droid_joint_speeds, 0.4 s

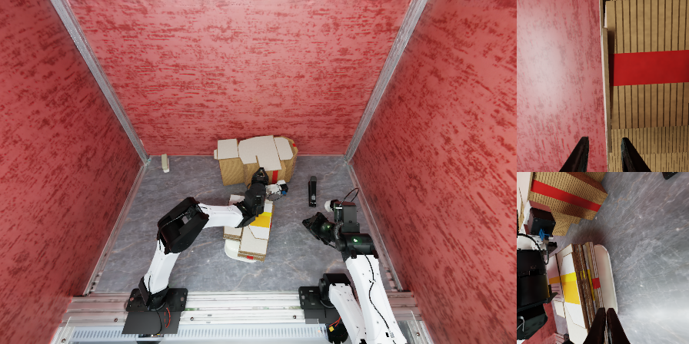R joints 0 39 40 -49 -27 44, 208 -229 176, 59 45 -67, -30 -65 -70, 0. L joints -52 123 76 45 -45 90, 441 -71 187, 99 -12 -3, -3 5 -100, 27. Camera -156 -41 891, 65 -2 -76, -2 -100 1

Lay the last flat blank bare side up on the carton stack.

[-0.01, -0.01, 0.00, 0.00, -0.01, -0.01, 1.00, 0.00, 0.00, 0.01, -0.01, -0.01, 0.00, 0.71]
